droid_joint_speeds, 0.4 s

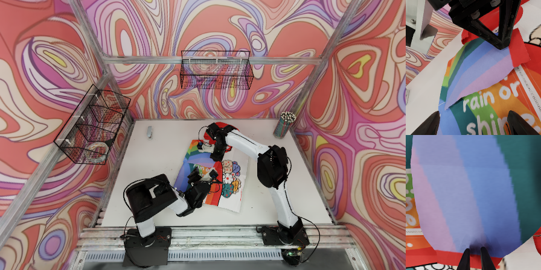R joints 37 131 113 -66 -6 -33, 367 -12 73, 3 13 -99, 94 -34 -1, 10. L joints -60 102 23 54 -48 21, 287 67 78, 95 -14 -28, -29 -73 -61, 66. Camera -126 66 878, 64 -1 -77, -1 -100 0

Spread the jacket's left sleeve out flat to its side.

[0.03, 0.15, 0.35, -0.28, 0.06, 0.03, 0.94, -0.12, 0.19, 0.09, 0.14, -0.17, 0.15, 0.28]
